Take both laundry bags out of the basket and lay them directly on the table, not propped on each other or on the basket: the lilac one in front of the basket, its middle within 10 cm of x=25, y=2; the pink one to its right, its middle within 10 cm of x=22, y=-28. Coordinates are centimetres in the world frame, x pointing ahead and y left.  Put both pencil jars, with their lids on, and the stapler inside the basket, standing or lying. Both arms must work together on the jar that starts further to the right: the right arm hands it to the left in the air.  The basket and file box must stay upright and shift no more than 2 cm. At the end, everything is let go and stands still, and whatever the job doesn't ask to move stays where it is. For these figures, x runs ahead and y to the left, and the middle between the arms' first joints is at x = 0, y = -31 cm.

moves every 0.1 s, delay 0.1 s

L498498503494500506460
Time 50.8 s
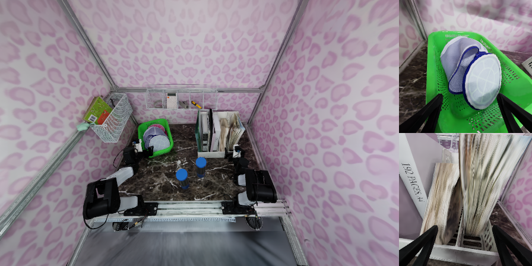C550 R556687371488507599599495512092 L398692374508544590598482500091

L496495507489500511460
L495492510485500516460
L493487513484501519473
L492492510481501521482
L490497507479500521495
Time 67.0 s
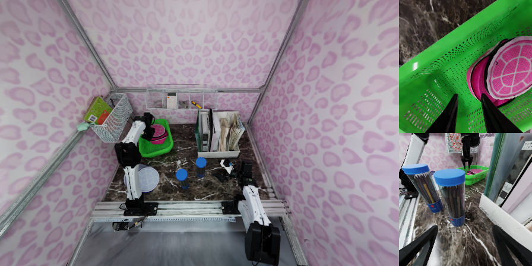C550 R521685330412526541542501591092 L396695396481597514519490598039

R488493489501489502500 L505502498
R488493489501489503500 L505502498
R490494490500491503500 L505502499
R493493492500493503500 L503501499
R495493494500495502500
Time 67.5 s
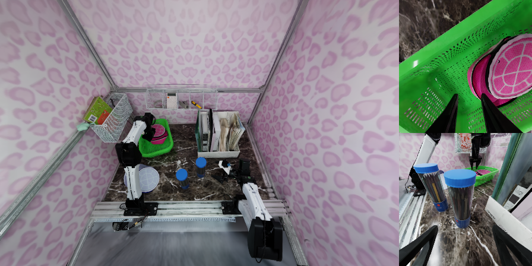C550 R518686327409526532534501594092 L397696395482598512518492598039

R496492495500496502500
R496493495500496502500
R497493495500497503500
R497494496500497502500
R498496497
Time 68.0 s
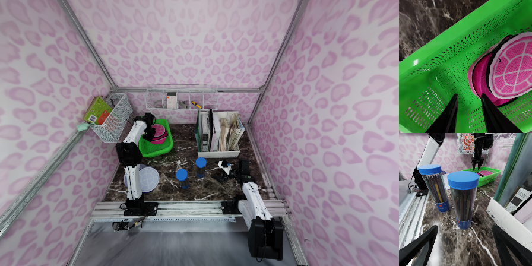C550 R518685326408525530531501595092 L397696395482598511518492598039

R499498499
hold
hold
hold
hold
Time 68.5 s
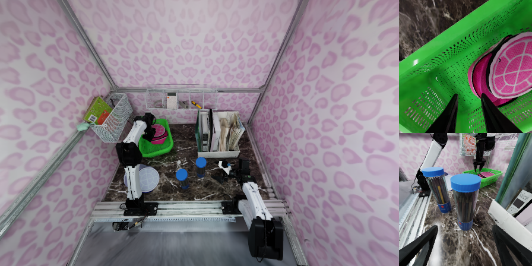C550 R517684326407524528529501596092 L397696395482598511518492598039

R487505504501501504500 L499513504500498499500
R473509508502501508500 L498526507500496499500
R469512511502502509500 L498533508500495499500
R470504522504506509500 L497538506499496500500
R468496530508509509500 L495537505
R470492528510509508500 L495529505
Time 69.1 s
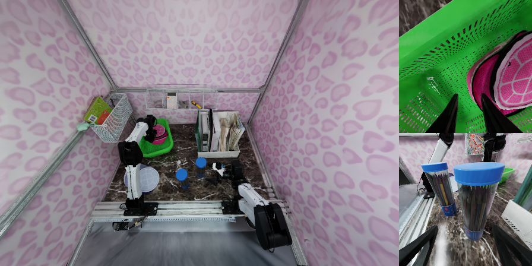C550 R506692324404519520522508597092 L397704397482598510515493599039

R474489526512510508500 L494523505
R482484523512510507500 L494515504
R488484519511509507500 L495511501
R493485516509508506500 L496509499
R496489514507507504500 L496508497
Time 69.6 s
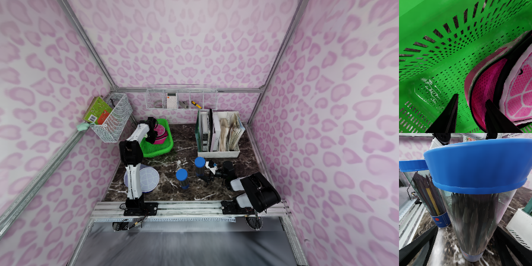C550 R496694329404515523524506597092 L397709398482598511515491599039

R499489512506507504500 L496507497
R500489510505506503500 L496507497
R501492508503505502460 L497506497499499500462
R501492508503505502460 L498504498500499500462
R502493506502504502460 L499502499500500500483
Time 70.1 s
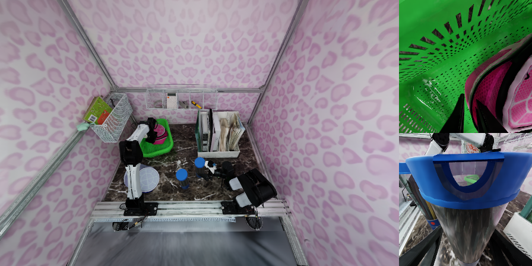C550 R495693331404513525526503596068 L396711398482598510514492599015

R502494506502504502460 L499500500500500500490
R502494505503504502460 L499499500500500500490
R501494504503503502460 L499499500500500500490
R501494502503502502490
R500496500
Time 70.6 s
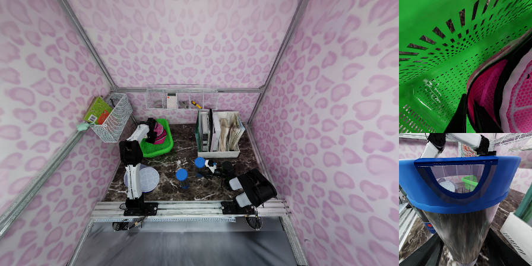C550 R495692333405512529530503595062 L396711398482598510514492599012

R500480499 L501482493501500500490
R500464499 L503463486
R499449499 L504446479503500500490
R498447501 L506430475504500500490
R499459501492499496490 L507420474506500500490
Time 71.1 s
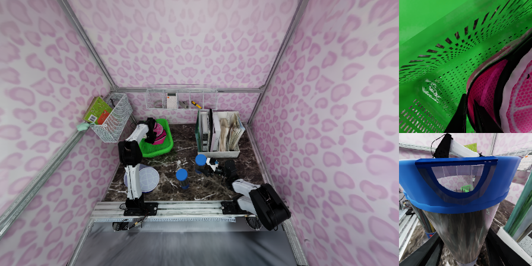C550 R496676332405504531531495595062 L396706394482598509514494599012

R500468500488499494490 L508420474506500500490
R500486499488499494490 L506441481504500500490
R500498498490499495490 L506461488503500500490
R500509497492499496490 L506477492
R500507498494499497490 L506483495
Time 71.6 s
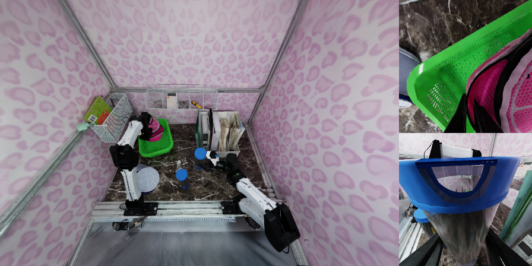C550 R495664333405507531531499595062 L396688388482598512513491599012

R500501498497499498490 L506483498503501500490
R500499498 L506482499504501500490
R500496499 L505483500504501500490
R500493499 L503484501505500500490
R499491499503499501490 L501488501504500500490
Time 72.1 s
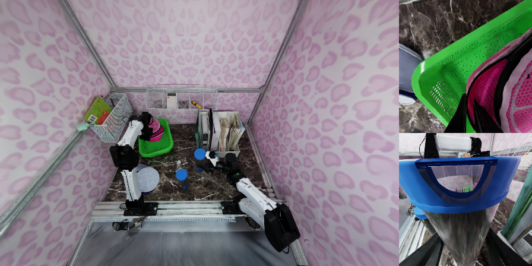C550 R495667333405512530531505595062 L398686387482598512514491599012

R500494499503499501490 L500494501
R500497499
L500503501
L500504500
L500504500
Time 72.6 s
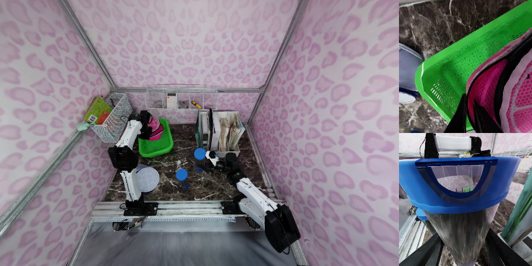C550 R495666332405511529530503595062 L398683387482597515513488598012

L500504500
L500504500
L500504500
L500504500
L500503500
L500503500
L500503500
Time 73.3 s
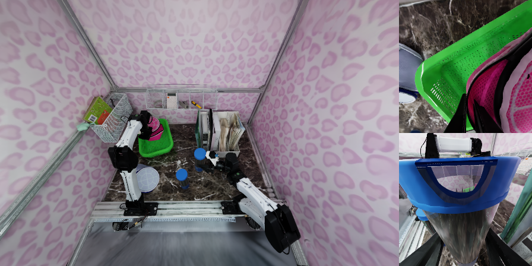C550 R495665332405510529529502596062 L398683387482597515513488598012

L500503500
L500502500
hold
hold
R513499506499508500490 L506498493498508501490
R527497512499516499490 L513495486497517502490
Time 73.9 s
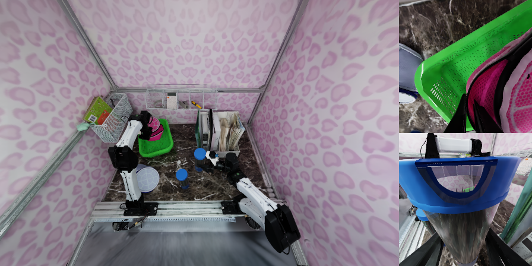C550 R495665332405510529530502595062 L398684387482597514514488598012

R539498516498523499490 L518492480496524502490
R543504518496526498490 L520483478498527502490
R543513519492527498490 L520478480499529501490
R544519520489527499490 L520479480499529501490
R545519519488528499490 L520484480497530500490
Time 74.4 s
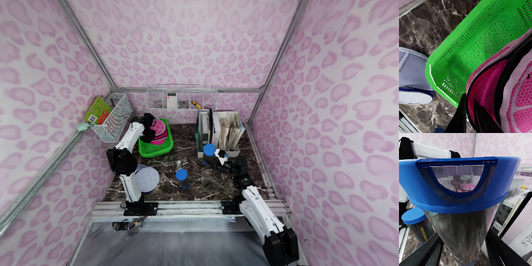C550 R510657337416504554554494584062 L405683380483598513540495591012

R546518518489528500490 L521487478496530500490
R546516516490528501490 L521488478496530500490
R547515515491528502490 L521488477496530500490
R533516511491521502490 L521489478496530500490
R519519508490513501490 L521489478496530500490
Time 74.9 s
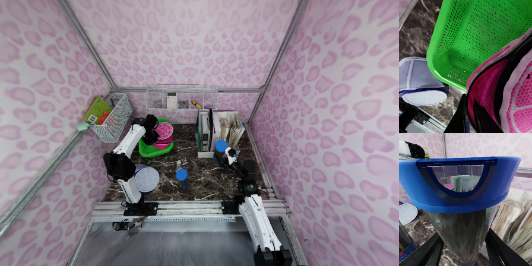C550 R527655343438504579578495562062 L413680373487598513570500572012

R509520506490507501490 L521491479496530500490
R505517504492504501490 L521493479496530500490
R504514503494503501490 L522495480496530500490
R503512503494503501490 L522496481496530500490
R503511502495502501490 L522498483497530499490
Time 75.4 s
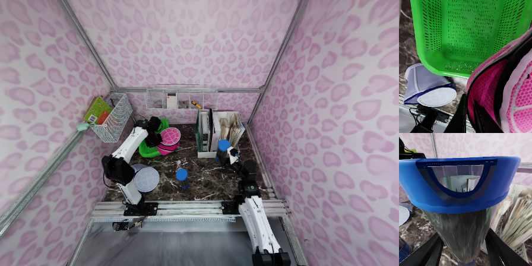C550 R530657344444507583583498556062 L422678366490599513591504542012

R502509502496501501490 L522500484497530499490
R500506501 L523502486498530499490
R499503500 L524504490499531498490
L525508493500531498490
L525511495500530497490
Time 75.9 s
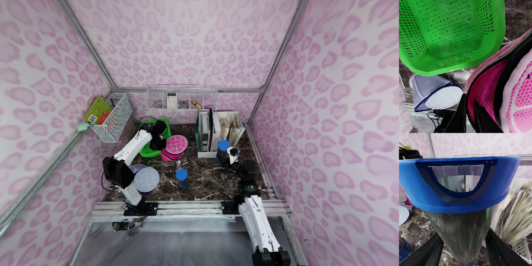C550 R530661345445511583584502555062 L430682360492599510599507507012

R500498500 L526516499501530497490
R500498500 L527519502502530497490
R500498500 L528525505502530497490
R500498500 L529529509502530497490
R500498500 L523522509502522496490
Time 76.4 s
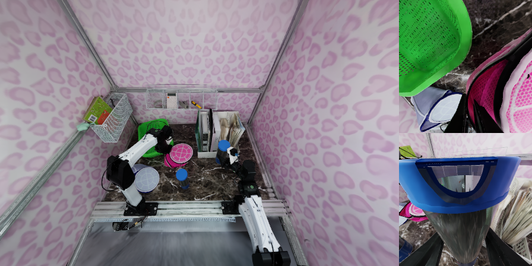C550 R530661345445511583584502555062 L439691358495599510595508471012

R500498500 L520526510501519497490
R500498500 L517529509500516497490
R500498500 L516531508500514497490
R500498500 L516529506499513497490
L514521506500510497490
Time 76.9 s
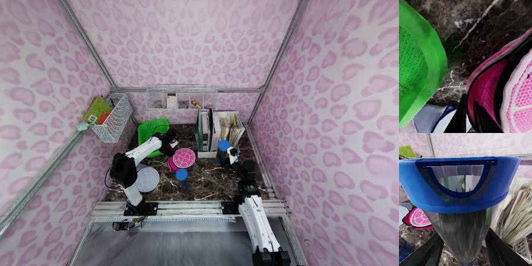C550 R530661345445511583584502555062 L444701360497599511587508452012

L512517506500507497490
L509515504500505497490
L507516502499503497490
L506516500498502497490
L506515501498502497490
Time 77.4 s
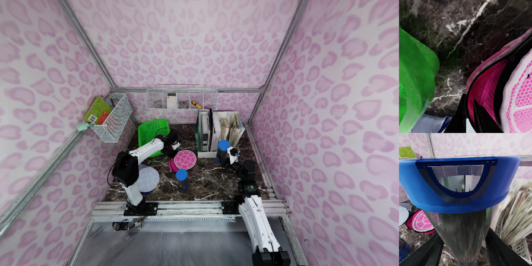C550 R530660345445510583584501555062 L445706361498599513584508447012

L506515501498502497490
L506514501498502497490
L505511500498502497518
L505508500498501497518
L504506499498501497515
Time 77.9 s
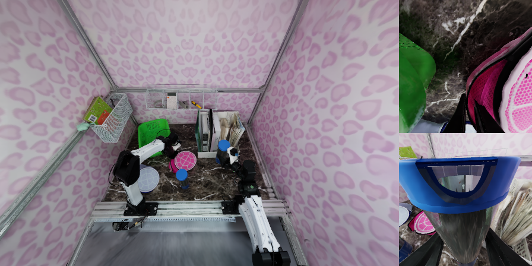C550 R530660345445510583583501555062 L446709362499599513584508446021

L504506499498501498500
L503506498498501498500
L503506498498501498500
L502506498
L501505499
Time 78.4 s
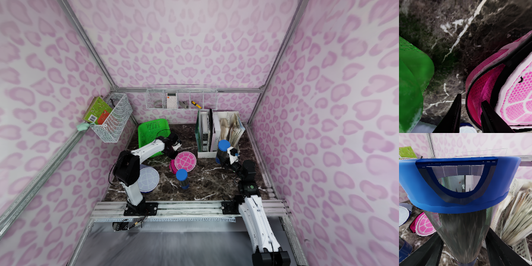C550 R530660345445510583583501555062 L447709362500599513584507446028

L501503500
hold
hold
hold
hold
L500476500502499500525
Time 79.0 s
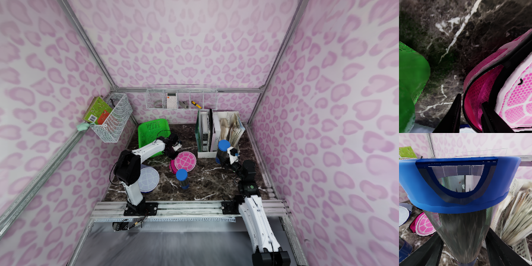C550 R530660345445510583583501555062 L447711361501599511583505445028

L500452499504499499525
L503439505511496497514
L506432511520493494500
L508435514524491493500
L510441519526489493500
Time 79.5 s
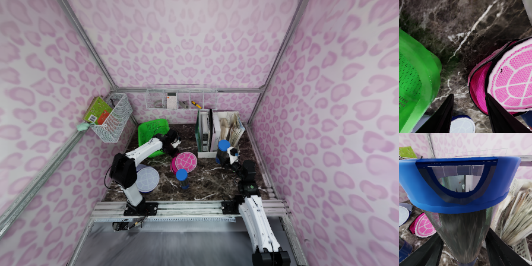C550 R530660345445510583583501555062 L449698363504598520585507448053

L513446526527488493500
L514446530528487492500
L516442534530487491500
L516436537532487490500
L518430541534487489500
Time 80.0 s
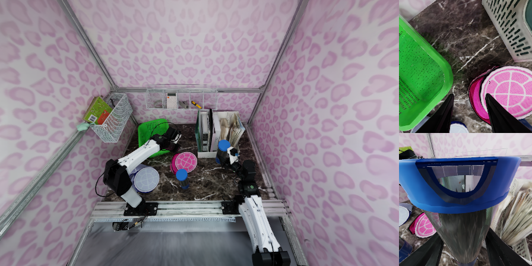C550 R530660345445510583583501555062 L454685369506589545590514459053

L519427543535486488500
L519426544535486488500
L519427544535486488500
L518431545534486488500
L518437546533486488500
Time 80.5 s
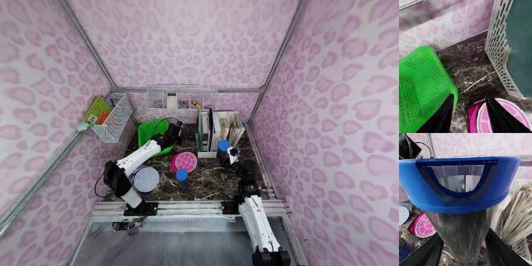C550 R530660345445510583583501555062 L461667383507568573595517474053

L517442546532486488500
L516442545533486488500
L514441545534486487500
L513439544534486487500
L510440544534487487500
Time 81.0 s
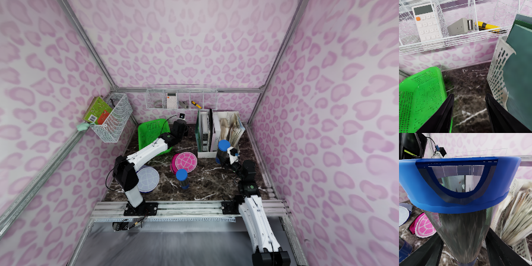C550 R530660345445510583583501555062 L468656399502542591599514492053

L508442542533488488500
L504450530527490489500
L499457527521492491500
L495462523515494493500
L495465523512496494500
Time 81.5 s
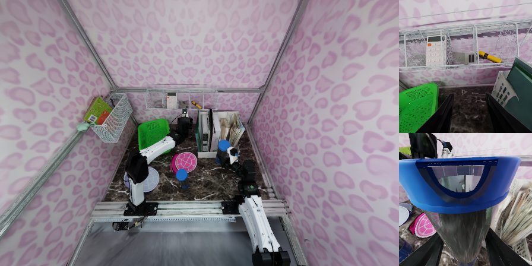C550 R530660345445510583583501555062 L473648412496518598600507503053

L492471521509496495500
L493478518507497496500
L496482514506498496500
L498484512505499497500
L498484511505499497500
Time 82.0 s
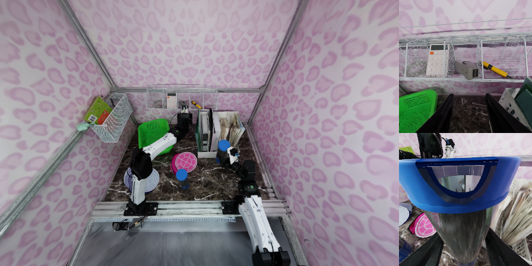C550 R530660345445510583583501555062 L472644419493513599600505507053

L498483511505499497500
L497484511505499497500
L497485508504500498500
L498487505504500498500
L498487503503500498500
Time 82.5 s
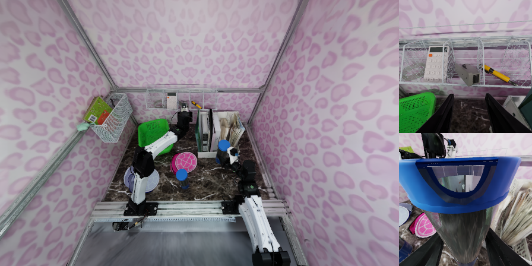C550 R530660345445510583583501555062 L472643423492512599600504507053

L499486502504500498500
L499487502504499498500
L498487502504499498500
L498487502503499498500
L498489501503499498500
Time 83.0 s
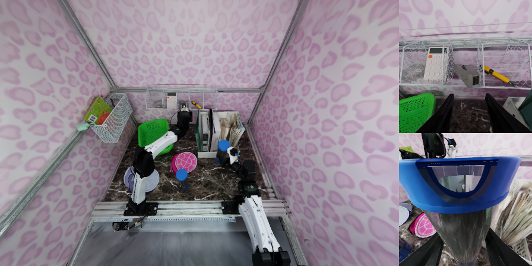C550 R530660345445510583583501555062 L472642423493511599600504507053

L498493501
L499498500
hold
hold
hold
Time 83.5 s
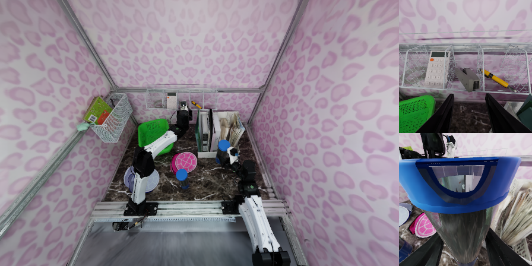C550 R530660345445510583583501555062 L471639423493508599600502507053

hold
L501499515
L501497530
L501497532
L499507524496501502500
L502513515495502503500
L505512507495503503500
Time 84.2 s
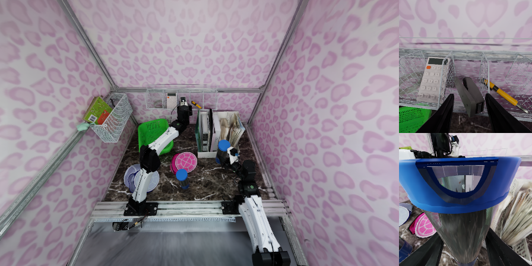C550 R530660345445510583583501555062 L470637433490505599599499510053

L506509503496503502500
L505508500496502502500
L503504499497502502500
L498504499498502501500
L493506499498502501500
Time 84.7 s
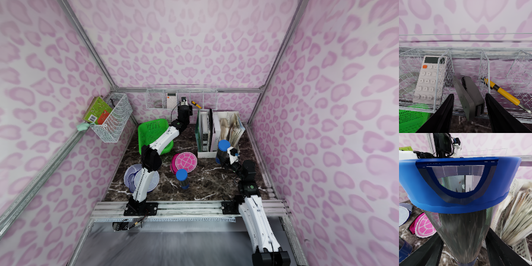C550 R530660345445510583583501555062 L471638435491507599600500509053

L487506500
L482499498
L484488496
L486488496
L493495496
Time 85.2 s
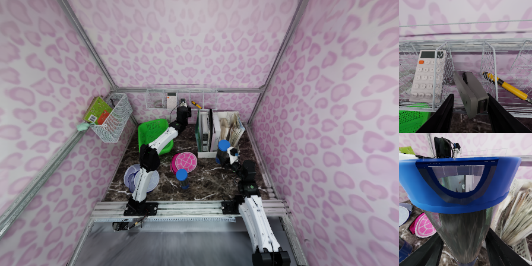C550 R530660345445510583583501555062 L469643436493509599600503506053

L499501495
L501505495
L501505495
L500506496
L499506500497499501500
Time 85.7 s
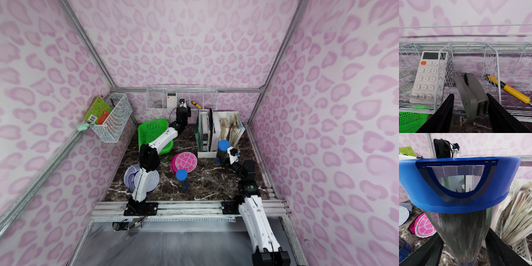C550 R530660345445510583583501555062 L468643436493506600600501507053

L499507503497499501500
L500506505497500501500
L501506507
L501507509497500501500
L500508510497499501500
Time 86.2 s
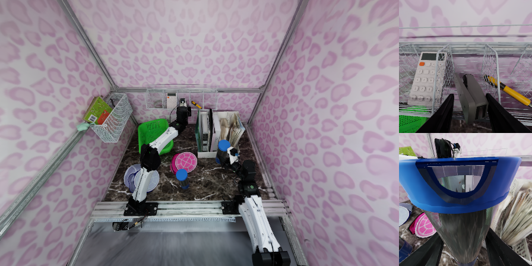C550 R530660345445510583583501555062 L469642438493506600600501507053

L499509508497499501500
L499510504496500501500
L499511502496500501500
L499511502496500501500
L499511502496500501500
